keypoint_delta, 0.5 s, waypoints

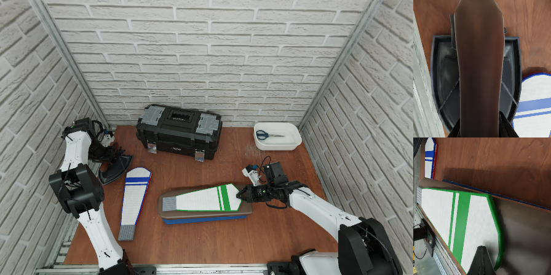R 154 768 311, -72 68 14, 69 67 26, 0. L -433 768 474, 9 99 14, 100 -8 -5, 27. Camera 864, 2 78 63, 100 -2 0

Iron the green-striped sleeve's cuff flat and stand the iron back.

R503506497507508499508507498 L496439520466483570520476568
